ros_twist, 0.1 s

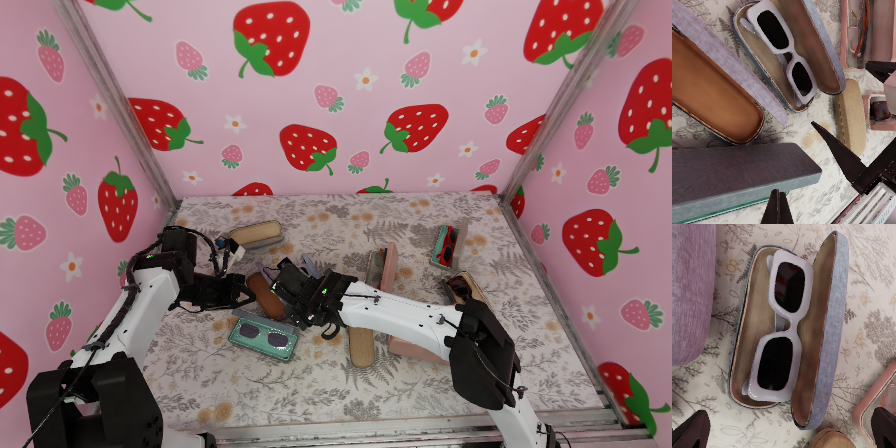R 337 94 95, 59 5 -81, 54 -76 35, 96. L 311 240 145, 23 -62 -76, -23 -79 57, 0. Camera -43 74 805, 65 -4 -76, -4 -100 2

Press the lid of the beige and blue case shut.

right_twist: {linear: {x: 0.000, y: 0.000, z: 0.000}, angular: {x: -0.03, y: -0.01, z: 0.02}}
right_gripper: {position: 0.096}
left_twist: {linear: {x: 0.000, y: 0.000, z: 0.000}, angular: {x: 0.00, y: 0.00, z: 0.00}}
left_gripper: {position: 0.000}
